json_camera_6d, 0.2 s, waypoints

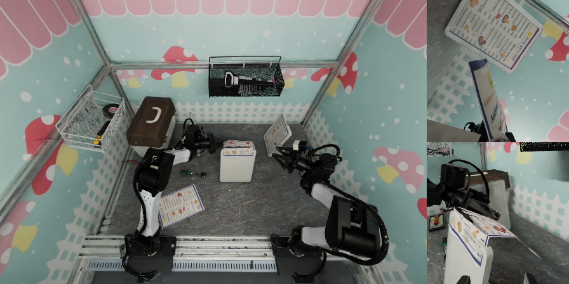R 280 46 774, -83 -44 35, 56 -63 54, 37. L 61 -2 912, 96 -8 27, 1 -95 -31, 9. Camera 881, 0 -62 -78
{"right": {"position": [0.280, 0.046, 0.774], "rotation": [0.013, -0.641, -0.768, 0.558, -0.633, 0.537], "gripper": 0.037}, "left": {"position": [0.061, -0.002, 0.912], "rotation": [-0.281, -0.296, 0.913, 0.010, -0.952, -0.306], "gripper": 0.009}}

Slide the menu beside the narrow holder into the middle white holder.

{"right": {"position": [0.280, 0.046, 0.774], "rotation": [0.010, -0.641, -0.767, 0.562, -0.631, 0.535], "gripper": 0.038}, "left": {"position": [0.060, -0.014, 0.909], "rotation": [-0.268, -0.324, 0.907, -0.001, -0.942, -0.337], "gripper": 0.009}}
